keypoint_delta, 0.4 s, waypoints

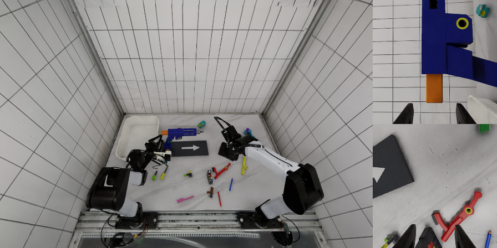R 214 770 427, -14 94 31, 91 24 -34, 42. L -145 705 486, 49 -3 87, -1 100 3, 42. Camera 893, 0 76 65, 100 0 0

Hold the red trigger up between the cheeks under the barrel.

R510546509542527457528499409 L500500500500504500500495500
